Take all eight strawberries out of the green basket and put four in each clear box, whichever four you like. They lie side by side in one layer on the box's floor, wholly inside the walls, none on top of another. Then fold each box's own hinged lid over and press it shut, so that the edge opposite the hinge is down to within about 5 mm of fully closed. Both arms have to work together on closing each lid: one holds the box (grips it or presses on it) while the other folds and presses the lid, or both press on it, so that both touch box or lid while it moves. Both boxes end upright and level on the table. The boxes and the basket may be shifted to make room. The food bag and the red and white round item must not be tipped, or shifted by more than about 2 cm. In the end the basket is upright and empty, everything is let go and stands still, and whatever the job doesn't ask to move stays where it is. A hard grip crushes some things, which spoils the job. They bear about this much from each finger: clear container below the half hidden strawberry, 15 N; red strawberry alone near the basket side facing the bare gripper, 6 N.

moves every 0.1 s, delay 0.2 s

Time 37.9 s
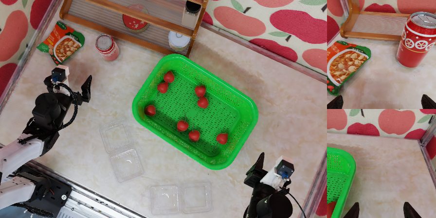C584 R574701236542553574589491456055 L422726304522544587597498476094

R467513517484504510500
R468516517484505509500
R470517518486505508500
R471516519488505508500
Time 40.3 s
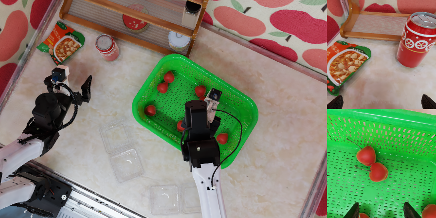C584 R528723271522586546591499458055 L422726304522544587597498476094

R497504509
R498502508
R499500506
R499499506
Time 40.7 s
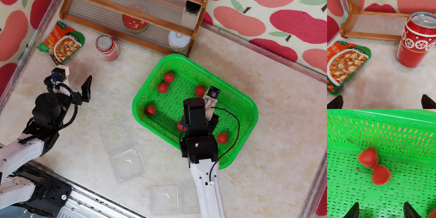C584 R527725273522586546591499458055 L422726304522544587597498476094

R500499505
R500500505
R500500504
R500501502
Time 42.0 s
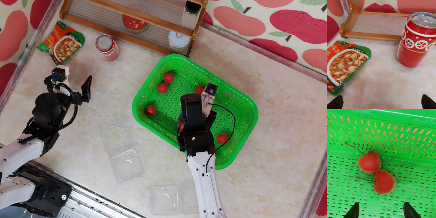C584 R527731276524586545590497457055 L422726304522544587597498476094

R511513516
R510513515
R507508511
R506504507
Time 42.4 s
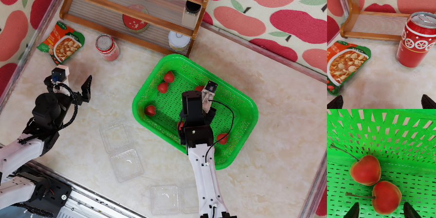C584 R529738280525586545590497456055 L422726304522544587597498476094

R504500504
R504498503
R504499503 L505487498500500500461
R504499502 L511475496500500500461
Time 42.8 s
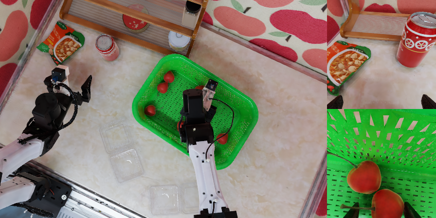C584 R529740281525585546590497456055 L422726304522544587597498476094

R503499502500498500479 L520467494501499500479
R502499501500498500479 L529463494
R500499500500499500488 L532473492
R499500500 L531483489498496500500
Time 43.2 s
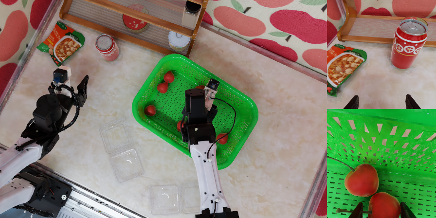C584 R531740282525585546590497456042 L427720302524543587597498474056

R496489494501500501500 L530487489498495501500
R493478487 L530486490499494500500
R491467480505500503500 L531486491499495500500
R489456474508500505500 L531489491497495501500
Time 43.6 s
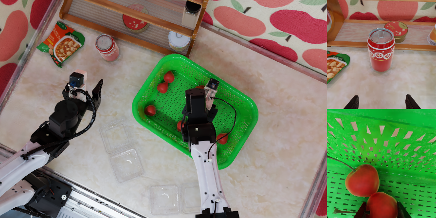C584 R531740282524585546590497457037 L441715298526544586596499471056

R488450473512501507500 L532493490495495502500
R486449476514502508500 L532496489494496503500
R485455475513502509500 L532498489493496504500
R484461472512502509500 L532500489493496504500
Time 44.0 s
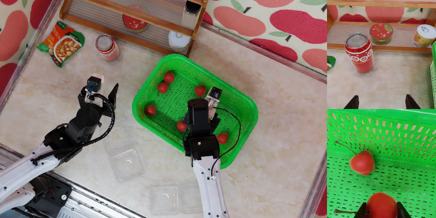C584 R530730274521584551590502457037 L454711293527546585595498470056

R484466469510502509500 L532501488493497505500
R485468467510502509500 L532501487493497505500
R485469465508502509500 L532502487493497505500
R485472463507502510500 L532502488493498504500
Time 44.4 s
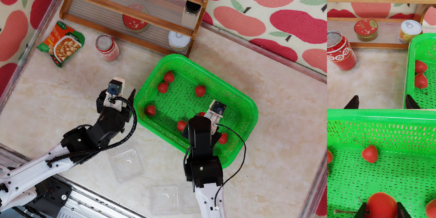C584 R527719265516579558590513457037 L467711289527552581595499468056

R485476461505502509500 L532503488493498504500
R485482458503502509500 L532504488493498505500
R485488455499503508500 L534504489493498505500
R485493452497503508500 L535506489493499505500
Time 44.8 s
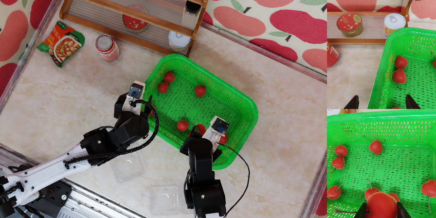C584 R524710255511576564588523458037 L481711285528558576594499466056

R485498450494504508500 L533508490493499505500
R485503448492504507500 L533510491493499506500
R485508448489504507500 L534512492493500506500
R485511448487504506500 L535513492493500505500
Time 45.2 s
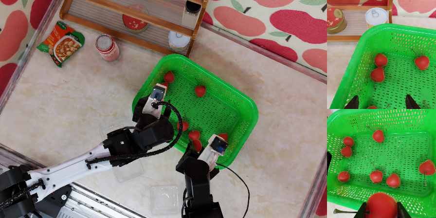C584 R520705243507576564586529457037 L495712281528564572594499465056

R485515447484505506500 L534517493492501505500
R485518446483506505500 L534520495492501505500
R485521446481506504500 L533524499492502505500
R486523445479507504500 L531527501492502506500
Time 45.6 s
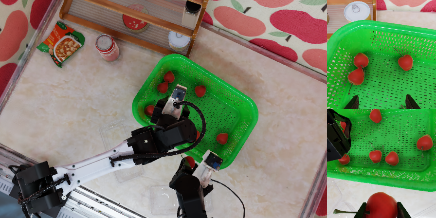C584 R514706231503582557583530453037 L508715280528568568593499463056

R487524446478507503500 L527531505491503506500
R487524446477507502500 L523533509491503505500
R488525446476507502500 L514532511492503505500
R489525449476507501500 L508529512494502505500
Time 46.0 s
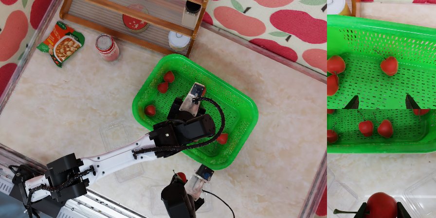C584 R508710218501591542581524446037 L520722282528573562592498460056

R494521459480507500500 L501520510496501505500
R496519463482506499500 L499511507497501504500
R498517467483506499500 L498505502498501503500
R497516469484505499500 L499502501
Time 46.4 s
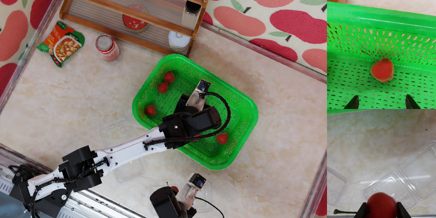C584 R504716208500597525578515440037 L524730284527577557591498459056

R498515471485504499500 L498503502
R500511475489503499500 L498503502
R502510478490503498500 L498504502
R503511479490502498500 L497505502
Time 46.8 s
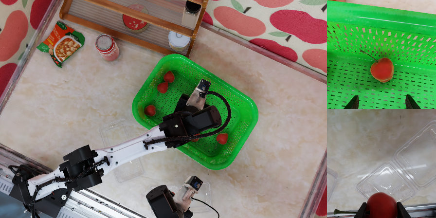C584 R502720203499599514576510436037 L524730284528578556591498459056

R503514479489502497500 L497504501
R503514479489502497500 L499501501
R504514478489502497500
R504513478490502497500
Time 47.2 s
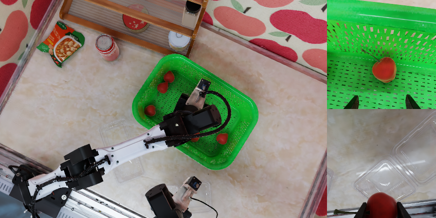C584 R501721202498600510576508435037 L523731285526579556591499458056

R505511479491502497500
R505509481492502497500
R505507482493501497500
R506506483494501496500
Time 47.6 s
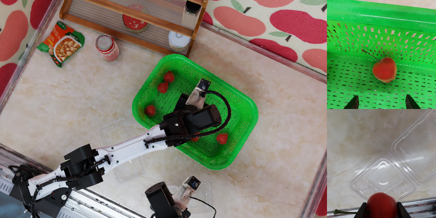C584 R500723201498600506575505434037 L523731285526579556591499459056

R506506483494501496500
R506506483494501496500
R506505485495501497500
R505503490497501498500
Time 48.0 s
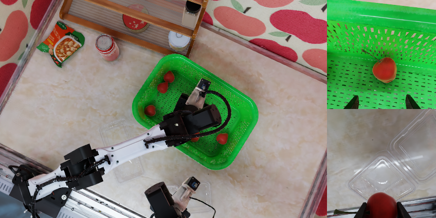C584 R500724199498600504575504434037 L523731285526579556591499459056

R503500495
R501499499
R500498501
R500498502
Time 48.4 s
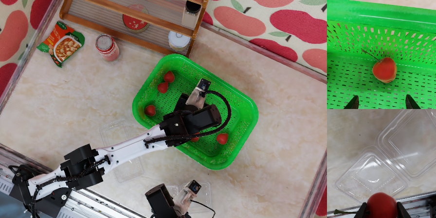C584 R502725196501600499574499433037 L523731285526579556591499459056

R500498502
R500498501
R500498501
hold
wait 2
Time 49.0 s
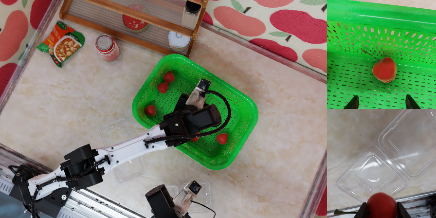C584 R502725196500600500574500433037 L523731285526579556591499459056

hold
R499510499
R498521497
R499527496
R499527499
R498524503
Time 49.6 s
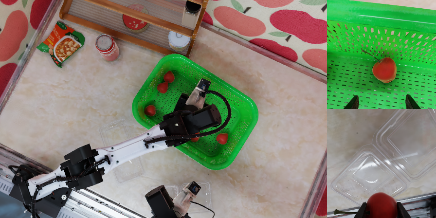C584 R502728194501600499575499434037 L523731285526579556591499459056

R498523505
R499522504
R499520504
R499514504
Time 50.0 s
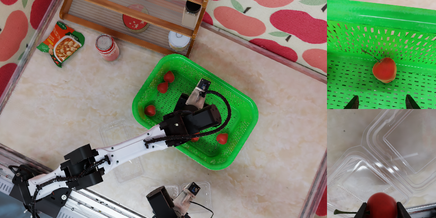C584 R502735193501600499575499434037 L523731285526579556591499459056

R499509504
R499505504500501501507
R500504503500501500507
R500504503499493500505 L496490494499506499500
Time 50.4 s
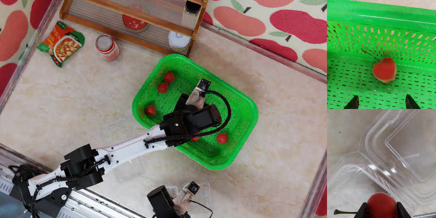C584 R502738193500600500575500434038 L523731285526579556591499459056

R499505503499484500500 L493481488497511498500
R498504504499477500500 L490483495496517497500
R496502505500473500500 L492477509497520493500
R496501506501471501500 L503482521498521489500
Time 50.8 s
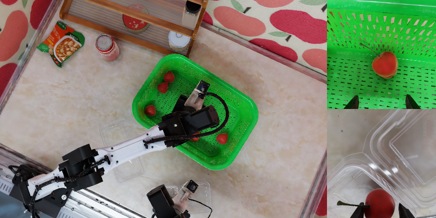C584 R502739193501600499579499439043 L522734282527581552589500454056

R495500507501470501500 L511495525499522489500
R494500508501469501500 L519506517499523490500
R494500508501468501500 L523514508499523491500
R493499509502468501500 L522523503499518495500
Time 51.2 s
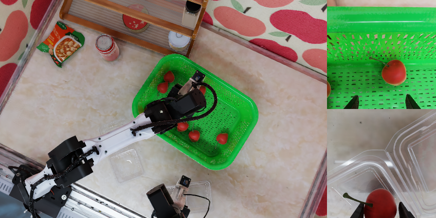C584 R502740193501600499592498460043 L520731291540580545581492441056

R493498510502468502500 L520526500499513498500
R492498510502468502500 L519519501500508498500
R493498510502468502500 L515516503500505499500
R493499510502468502500 L509512501500503500500
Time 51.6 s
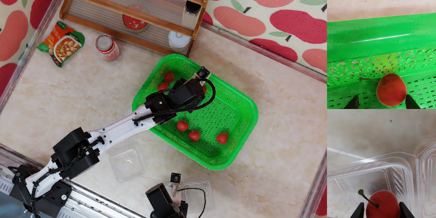C584 R502740194501600499599498487043 L526737293551578537571487431056

R492499510502468502500 L505505500
R492499510502468501500 L502500498
R491498510502468501500 L502499497
R492498510502468502500 L502500497
